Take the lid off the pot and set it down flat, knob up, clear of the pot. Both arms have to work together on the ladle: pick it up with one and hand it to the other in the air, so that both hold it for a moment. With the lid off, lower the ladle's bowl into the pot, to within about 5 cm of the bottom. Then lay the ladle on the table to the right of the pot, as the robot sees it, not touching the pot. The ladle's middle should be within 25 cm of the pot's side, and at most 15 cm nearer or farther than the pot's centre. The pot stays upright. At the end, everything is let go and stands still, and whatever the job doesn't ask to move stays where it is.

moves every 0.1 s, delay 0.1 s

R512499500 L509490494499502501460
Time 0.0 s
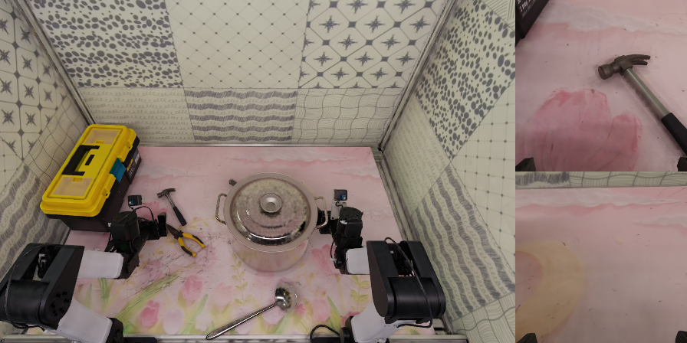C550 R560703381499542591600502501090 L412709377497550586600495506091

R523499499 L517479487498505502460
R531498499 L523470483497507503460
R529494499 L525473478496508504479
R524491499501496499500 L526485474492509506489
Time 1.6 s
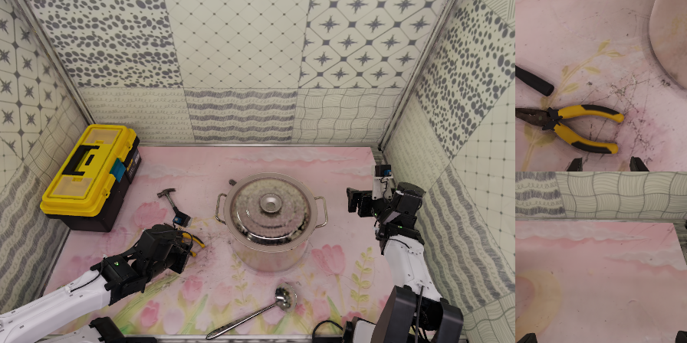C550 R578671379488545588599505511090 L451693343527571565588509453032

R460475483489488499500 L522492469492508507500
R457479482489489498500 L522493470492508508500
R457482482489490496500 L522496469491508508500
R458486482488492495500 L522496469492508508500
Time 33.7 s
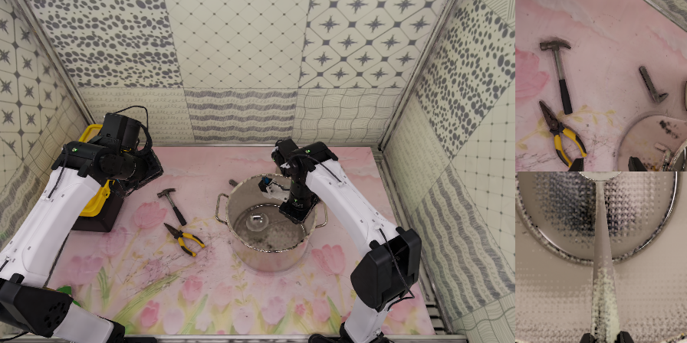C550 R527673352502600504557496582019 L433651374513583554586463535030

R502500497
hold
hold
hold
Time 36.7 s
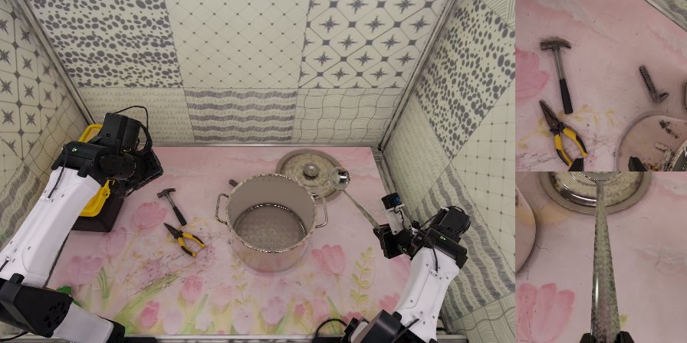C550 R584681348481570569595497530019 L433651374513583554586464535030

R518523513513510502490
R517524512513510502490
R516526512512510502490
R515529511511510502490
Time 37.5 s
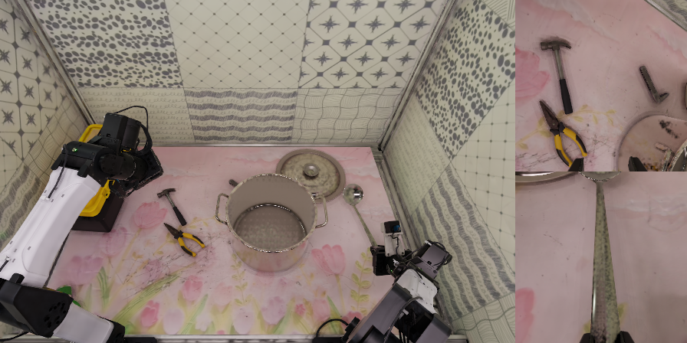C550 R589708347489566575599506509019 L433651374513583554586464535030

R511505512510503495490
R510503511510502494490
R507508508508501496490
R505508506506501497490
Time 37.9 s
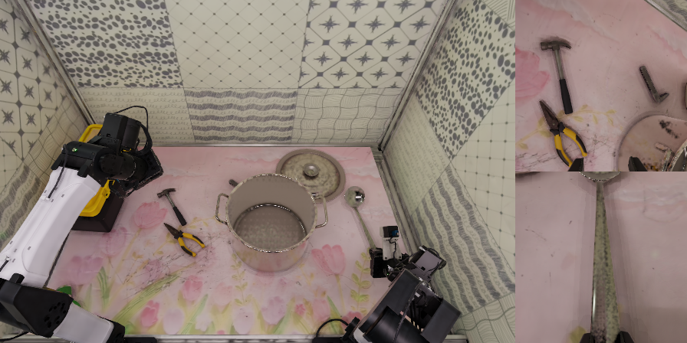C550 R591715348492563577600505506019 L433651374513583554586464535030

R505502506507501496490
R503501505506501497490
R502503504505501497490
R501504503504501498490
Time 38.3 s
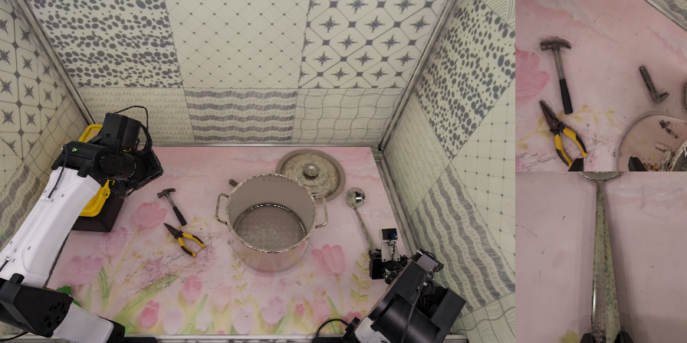C550 R592716349494561579600503506019 L433651374513583554586464535030

R500504502503500499490
R499505501
R499507500
R498507499
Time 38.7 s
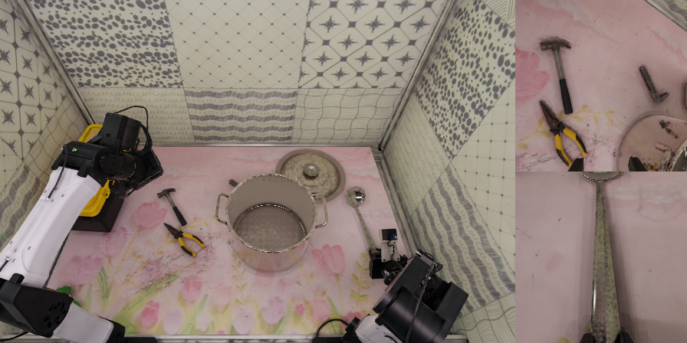C550 R593717350494559580600501507019 L433651374513583554586464535030

R498506498
R497505496
R497504496
R497504496
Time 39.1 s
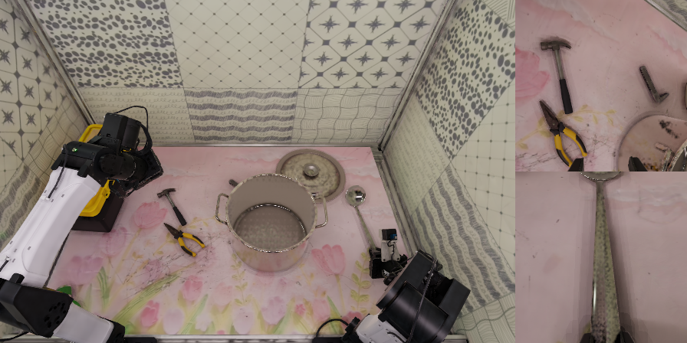C550 R593718350494559581600501507019 L433651374513583554586464535030

R497504496
R497504496
R497504497
R498503498
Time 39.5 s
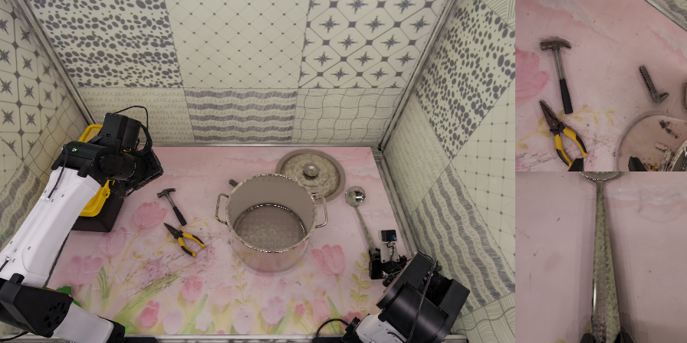C550 R592718350494558581600500507019 L433651374513583554586464535030

R498503498
R498503498
R498503498
R498503498
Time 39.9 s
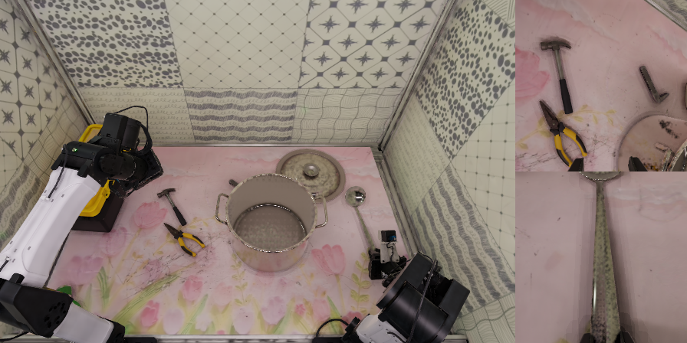C550 R592718350494558581600501506019 L433651374513583554586464535030

R499502499
R499502499
R499502498
R499502498
R499502498
R499502499
R499502499
R500502499
R500502499
hold
R500500499500501500524
R500499499500501500524
R500486498500500500520
R500474497
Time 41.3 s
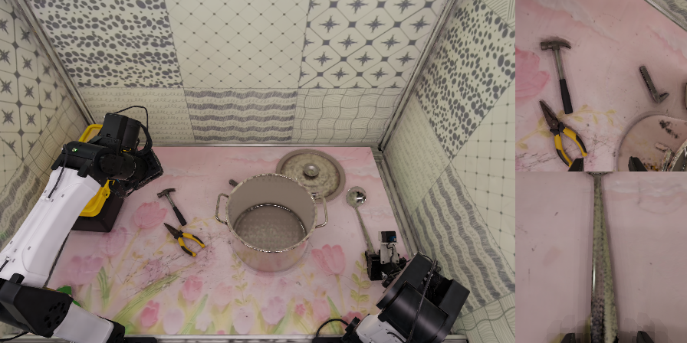C550 R592719348495560580600503505042 L433651374513583554586464535030

R501458495
R505443498504498497500
R507433498505497496500
R503431495505496497500
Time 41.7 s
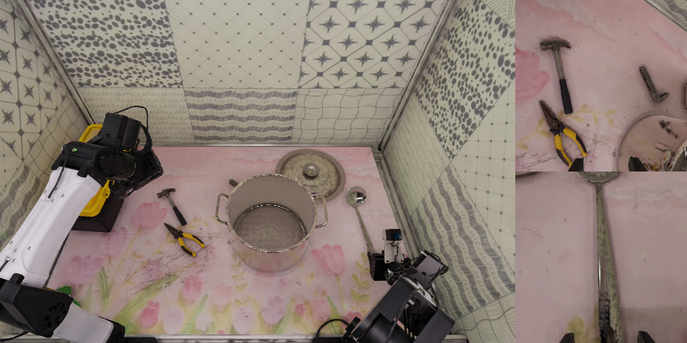C550 R592709345496562578600504502042 L433651374513583554586464535030

R498452496504496499500
R494471500504495500500
R494485503504494500500
R498484507506495497500
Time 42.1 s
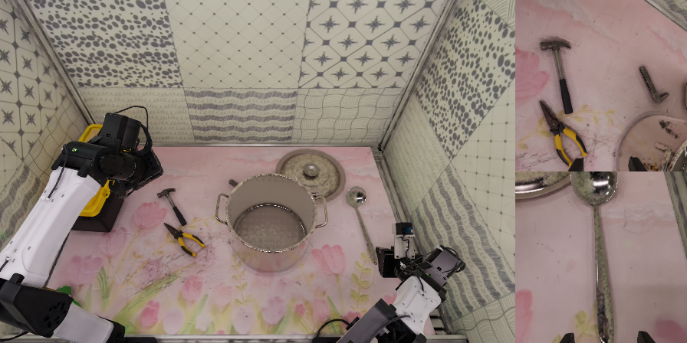C550 R592699342496564577600505501042 L433651374513583554586464535030

R502480510508495495500
R505478512510496494500
R506479512509496493500
R506482510508497494500
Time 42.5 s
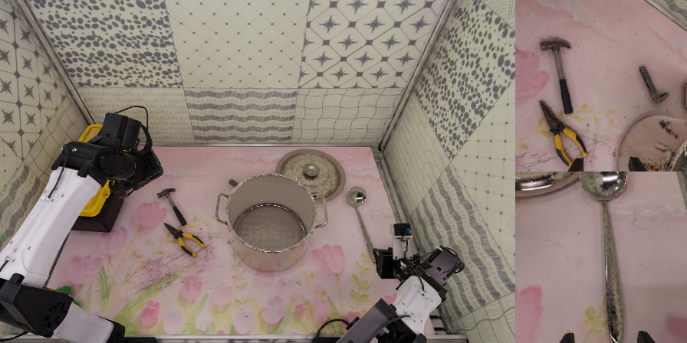C550 R591699342493563577600507503042 L433651374513583554586464535030

R505487507505498495500
R503493504503499497500
R502497501
hold
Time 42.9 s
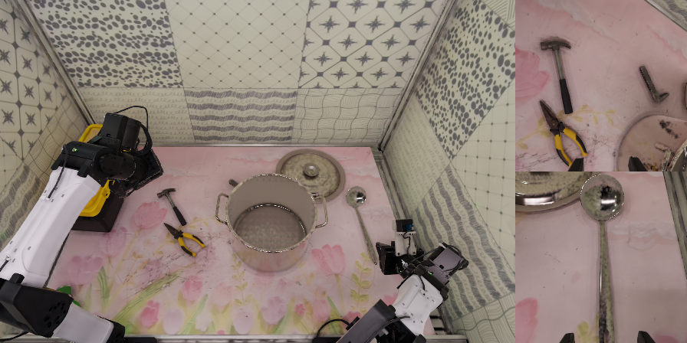C550 R592695345494559581600502506042 L433651374513583554586464535030

hold
hold
hold
hold
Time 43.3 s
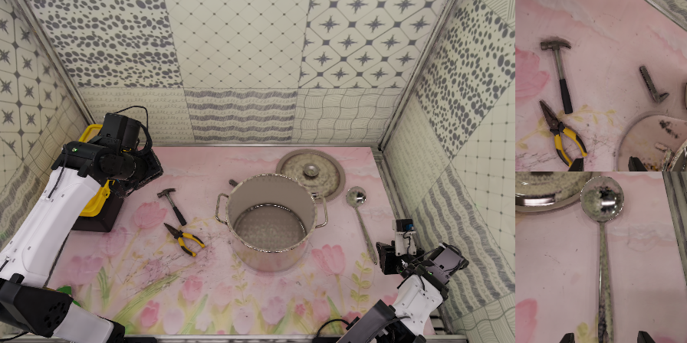C550 R592694345494559581600501506042 L433651374513583554586464535030

hold
hold
hold
hold
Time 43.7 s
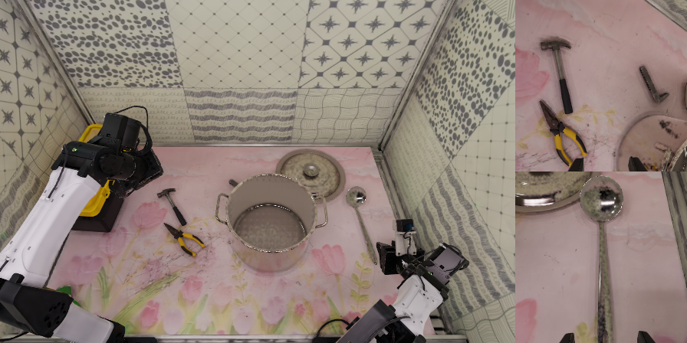C550 R592694345494559581600501506042 L433651374513583554586464535030

hold
hold
hold
hold
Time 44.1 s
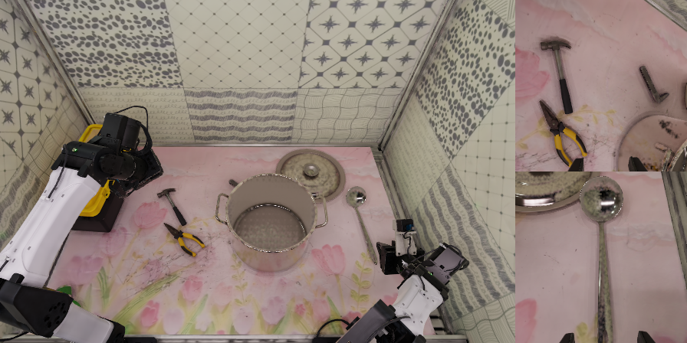C550 R592694345494559581600501506042 L433651374513583554586464535030

done
